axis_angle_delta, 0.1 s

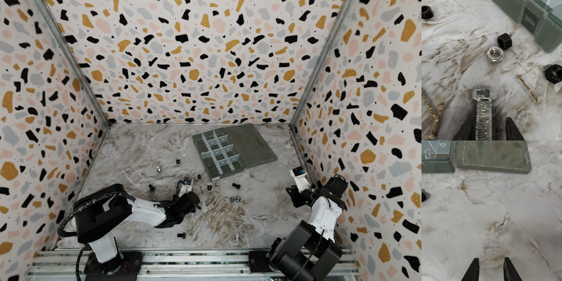R 246 -397 123, 68 24 -69, 33 -94 1, 25. L 268 38 25, 75 -17 -63, -21 -98 1, 32. Camera -131 -47 883, 65 -2 -76, -1 -100 1

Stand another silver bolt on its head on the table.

right rotation: -0.71 -0.66 0.26 0.1; gripper: 2.5
left position: 0.3 0.4 -0.8; rotation: 0.66 0.43 0.61 1.3; gripper: 3.3
